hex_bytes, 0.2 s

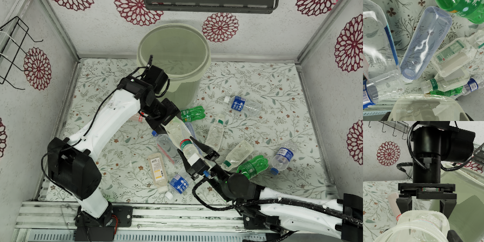R 28 610 215, -68 -9 72, 70 -37 61, 50. L -16 685 320, 51 86 -8, 70 -36 61, 60. Camera 860, 2 90 44, 100 -2 0

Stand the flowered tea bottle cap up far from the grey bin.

7EF7FF806800800800BD58057FE7FF8008008008DB
